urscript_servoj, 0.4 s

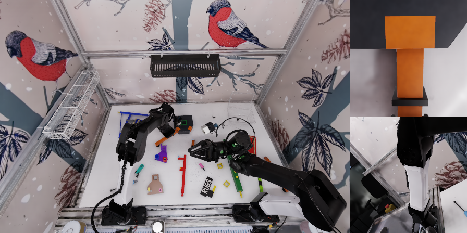R joints 35 72 33 51 -63 50, 171 -4 305, -15 98 11, 76 18 -63, 30. L joints -22 128 99 -47 8 30, 439 99 33, 17 -20 -97, -80 -60 -2, 18. Camera -126 65 876, 65 -1 -76, -2 -100 -1
servoj([0.6100, 1.2616, 0.5762, 0.8886, -1.0974, 0.8709]) # right
rq_move(170) # right
servoj([-0.3898, 2.2404, 1.7278, -0.8204, 0.1349, 0.5189]) # left
rq_move(205) # left

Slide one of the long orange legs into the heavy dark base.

rq_move(169) # right
servoj([-0.4061, 2.2937, 1.8160, -0.8758, 0.1225, 0.5061]) # left
rq_move(255) # left
